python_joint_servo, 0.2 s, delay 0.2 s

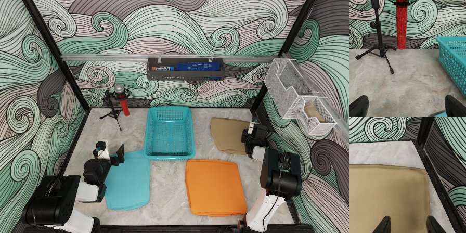R joints -16 109 55 24 3 -7, 487 -450 87, 82 -29 -50, -26 -96 13, 39. L joints 0 91 12 72 7 -2, 369 283 127, 99 -12 -12, -12 -99 6, 90. Camera -89 -14 885, 65 -1 -76, 0 -100 1
right.servo_j([-0.282, 1.908, 0.968, 0.413, 0.056, -0.117])
right.gripper.move(0.039)
left.servo_j([0.001, 1.584, 0.212, 1.252, 0.122, -0.029])
left.gripper.move(0.090)

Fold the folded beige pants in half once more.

right.servo_j([-0.323, 2.168, 1.428, -0.063, 0.204, -0.159])
right.gripper.move(0.038)
